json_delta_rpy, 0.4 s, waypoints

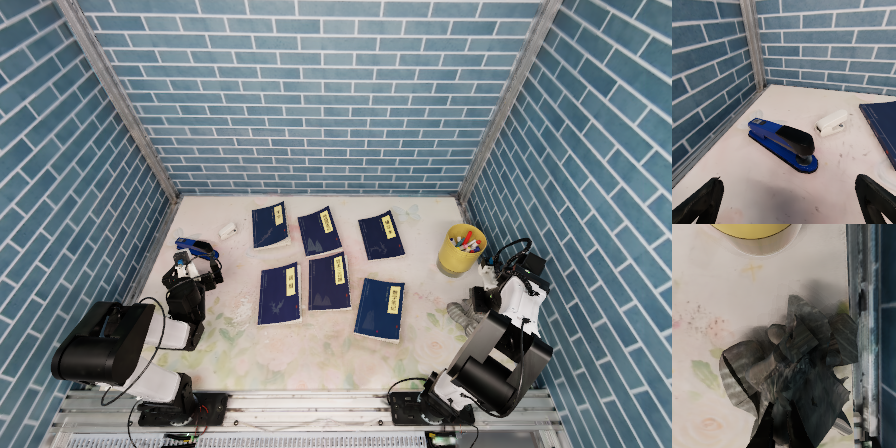R 233 -467 94, 29 -2 -96, -10 -100 -1, 9. L 353 346 118, 93 32 -17, 32 -95 -3, 94. Camera -134 -58 887, 64 -1 -77, -1 -100 1

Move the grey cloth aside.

{"right": {"position": {"x": 1.1, "y": -0.9, "z": 1.7}, "rotation": {"roll": -0.2, "pitch": -0.2, "yaw": -0.1}, "grip": 0.00}, "left": {"position": {"x": 0.0, "y": 0.0, "z": 0.1}, "grip": 1.00}}
